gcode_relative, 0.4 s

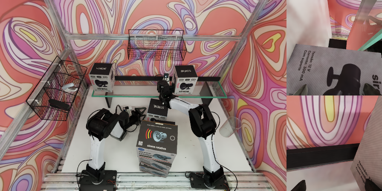R 588 -103 176, 94 -24 -25, -22 -97 10, 73. L 389 60 85, 69 -72 -12, 14 -3 99, 69. Camera -155 54 881, 66 2 -75, 3 -100 0

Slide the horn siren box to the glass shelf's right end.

T1 G91 G1 X9.4 Y-77.5 Z-0.4 A0.0 B0.0 C0.4 S72.5
T2 G91 G1 X0.0 Y0.0 Z0.0 A0.0 B0.0 C0.0 S68.9
